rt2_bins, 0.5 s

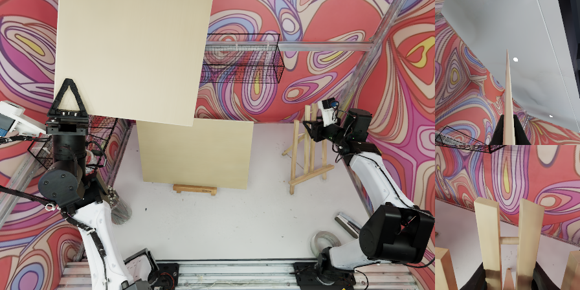R 461 -292 297, 87 37 -34, 39 -92 1, 44. L 231 354 627, 62 -14 77, -71 -50 49, 8. Camera -130 62 879, 64 0 -77, -1 -100 -1

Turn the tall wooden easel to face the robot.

0 81 140 127 127 128 95 255 128 128 128 128 128 128 255
